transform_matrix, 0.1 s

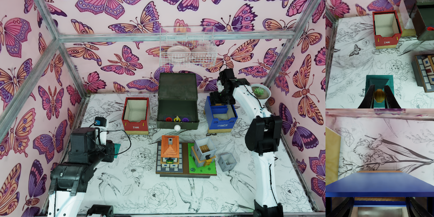R 561 -233 122, 41 2 -91, 4 -100 0, 76. L 233 281 274, 74 -9 -66, -13 -99 -1, 13. Camera -123 71 906, 64 0 -77, -1 -100 -1
right matrix: 0.911 0.041 0.410 0.561 0.036 -0.999 0.020 -0.233 0.410 -0.004 -0.912 0.122; gripper: 0.076
left matrix: 0.656 -0.133 0.743 0.233 -0.095 -0.991 -0.093 0.281 0.749 -0.010 -0.662 0.274; gripper: 0.013

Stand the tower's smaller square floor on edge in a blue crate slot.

right matrix: 0.917 0.042 0.397 0.552 0.039 -0.999 0.015 -0.232 0.397 0.001 -0.918 0.147; gripper: 0.075
left matrix: 0.656 -0.133 0.743 0.233 -0.096 -0.991 -0.093 0.281 0.749 -0.010 -0.663 0.274; gripper: 0.007
